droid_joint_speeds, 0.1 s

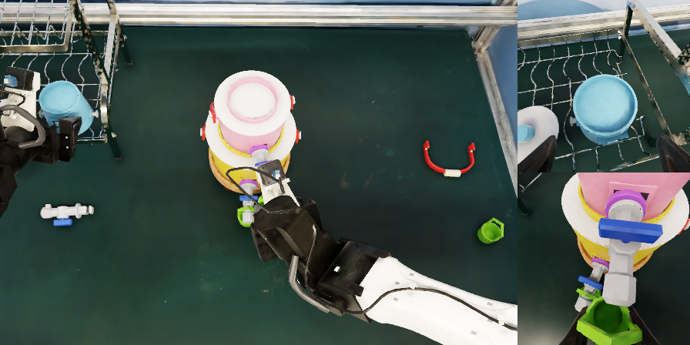R joints 51 82 42 -5 23 19, 287 -60 120, 72 26 -65, 36 -93 3, 36. L joints 7 94 50 9 16 11, 452 314 131, 81 -17 -56, -21 -98 -1, 93. Camera -4 4 866, 43 -6 -90, -3 -100 5

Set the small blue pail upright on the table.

[0.00, -0.01, -0.02, 0.00, 0.00, -0.01, 0.78, 0.00, 0.00, 0.00, 0.00, 0.00, 0.00, 0.00]
